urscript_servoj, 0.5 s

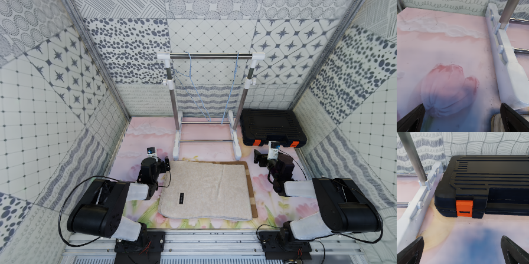R joints -1 90 21 51 -2 1, 394 -299 94, 94 3 -34, 2 -100 -3, 89. L joints -8 89 19 42 -9 -9, 366 281 54, 87 3 -49, 8 -99 9, 89. Camera -42 61 799, 63 0 -78, 0 -100 0
servoj([-0.0094, 1.5724, 0.3601, 0.8905, -0.0320, 0.0220]) # right
rq_move(0) # right
servoj([-0.1400, 1.5522, 0.3282, 0.7332, -0.1597, -0.1636]) # left
rq_move(0) # left

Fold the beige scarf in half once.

servoj([0.0033, 1.4276, 0.4520, 0.5189, -0.1628, -0.1600]) # right
rq_move(22) # right
servoj([-0.0758, 1.3969, 0.4553, 0.3509, 0.0505, 0.0858]) # left
rq_move(22) # left
